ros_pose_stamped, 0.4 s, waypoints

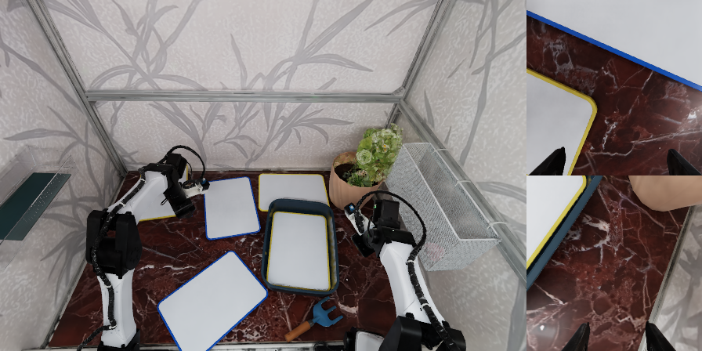R 300 -384 151, 51 -15 -85, 38 -84 38, 43. L 465 227 99, 22 -5 -97, -83 -53 -16, 73. Camera -121 -34 888, 69 -3 -73, -2 -100 2
right_pose: {position: {x: 0.3002, y: -0.3843, z: 0.1508}, orientation: {x: 0.930, y: 0.243, z: 0.237, w: 0.145}}
right_gripper: {position: 0.0434}
left_pose: {position: {x: 0.4649, y: 0.2269, z: 0.0993}, orientation: {x: -0.868, y: 0.484, z: -0.110, w: 0.033}}
left_gripper: {position: 0.0733}

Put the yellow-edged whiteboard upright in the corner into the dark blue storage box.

right_pose: {position: {x: 0.3001, y: -0.3842, z: 0.1506}, orientation: {x: 0.930, y: 0.243, z: 0.236, w: 0.144}}
right_gripper: {position: 0.0440}
left_pose: {position: {x: 0.4889, y: 0.3086, z: 0.0619}, orientation: {x: -0.793, y: 0.598, z: -0.087, w: 0.083}}
left_gripper: {position: 0.0744}
